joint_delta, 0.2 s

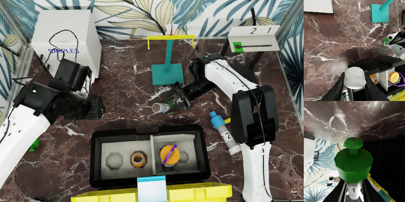R joints 15 133 105 -83 -66 56, 342 -50 109, -39 84 -37, -86 -47 -18, 32. L joints -23 82 77 -62 6 -22, 296 164 194, 31 -25 -92, -7 -97 23, 43. Camera -3 -2 843, 45 0 -89, -1 -100 0

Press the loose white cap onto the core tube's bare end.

R500500500500500500484 L452509521537481432478
